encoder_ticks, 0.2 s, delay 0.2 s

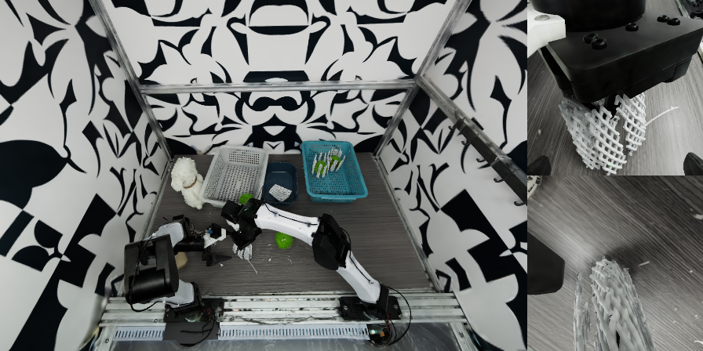R joints 62 135 121 -68 -6 22, 218 140 62, -3 17 -98, 65 -75 -15, 0. L joints 15 86 36 -52 63 105, 200 199 86, 11 -89 -43, -99 -12 -1, 91. Camera -127 63 907, 63 0 -78, -1 -100 0
2754,3586,3428,1270,1984,2300,0,2219,3022,2454,1458,2767,3247,91

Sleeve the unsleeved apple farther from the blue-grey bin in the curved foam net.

2774,3702,3636,1082,2052,2341,0,2220,3025,2457,1449,2765,3244,91
